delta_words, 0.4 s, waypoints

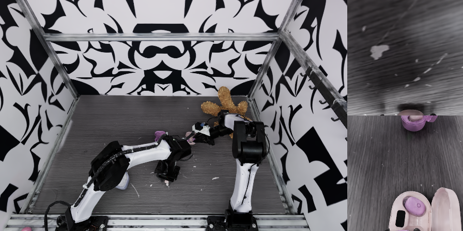R 121 847 509, -81 59 -1, -2 -1 100, 19. L -29 872 299, -9 97 -24, 95 1 -31, 35. Camera 891, 1 78 62, 100 -1 0

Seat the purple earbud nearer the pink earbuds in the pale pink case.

R left 5 down 2 away 8 tipaway 3 close 3 L right 3 down 3 away 1 tipright 1 open 1
